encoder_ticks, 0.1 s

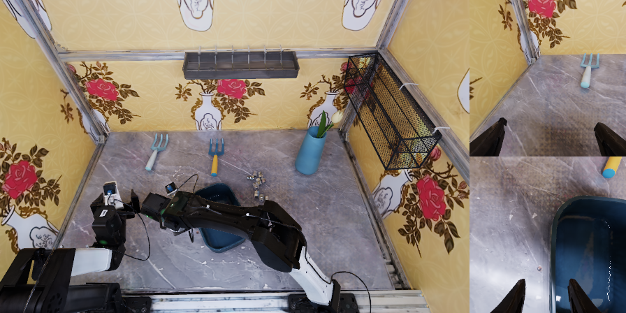R joints 67 124 106 -59 26 37, 251 97 104, 48 1 -88, 40 -89 21, 46. L joints -2 76 7 56 -19 5, 329 351 124, 93 30 -21, 27 -95 -16, 92. Camera -133 -52 875, 64 0 -77, -2 -100 -1
2813,3464,3256,1372,2342,2467,46,2027,2918,2131,2686,1836,2103,92

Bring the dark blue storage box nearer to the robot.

2832,3426,3311,1276,2348,2504,46,2027,2918,2131,2686,1836,2103,92
